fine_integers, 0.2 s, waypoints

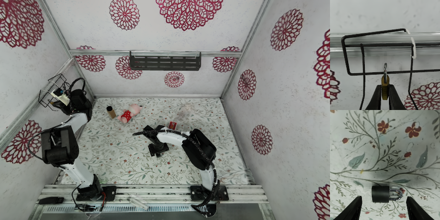R 226 -25 34, 2 2 -100, 36 -93 -1, 65. L 392 553 302, 7 100 -1, 100 -7 -1, 11. Camera -135 -57 878, 65 -1 -76, 0 -100 1
22647,-2450,3382,-30747,-5660,-385,6534,39242,55314,30249,-12740,-11687,-12515,1078

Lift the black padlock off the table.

22145,-3110,1490,-31001,-5846,105,6574,39459,55309,29730,-12896,-11509,-12441,0
